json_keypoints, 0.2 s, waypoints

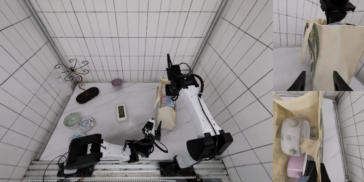R 379 -300 284, 50 -27 -83, -13 -96 24, 5. L 214 -179 205, 89 -45 6, -46 -87 20, 45. Camera -54 -59 800, 65 0 -76, 0 -100 0
{"right": {"points": [319.9, -267.5, 382.8, 381.0, -287.9, 280.7, 377.6, -312.3, 286.8]}, "left": {"points": [107.6, -124.1, 197.1, 199.4, -206.8, 211.3, 229.1, -150.5, 198.1]}}

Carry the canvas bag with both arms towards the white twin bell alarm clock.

{"right": {"points": [319.6, -267.5, 382.6, 380.3, -290.5, 281.2, 377.7, -309.8, 286.0]}, "left": {"points": [136.4, -134.1, 194.0, 224.6, -219.9, 212.4, 257.1, -164.0, 199.3]}}
